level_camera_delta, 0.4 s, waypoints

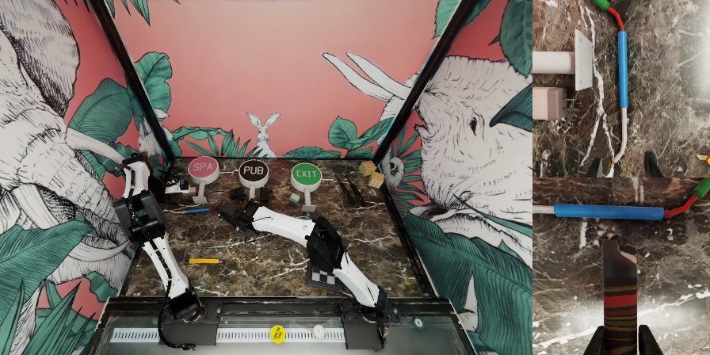R -53 833 400, 4 94 33, 100 -3 -1, 23. L -381 780 513, 33 94 8, 10 4 -99, 29. Camera 892, 1 77 64, 100 -1 0

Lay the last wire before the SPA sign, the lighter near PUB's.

R497525498500500499496 L500503499499500500501
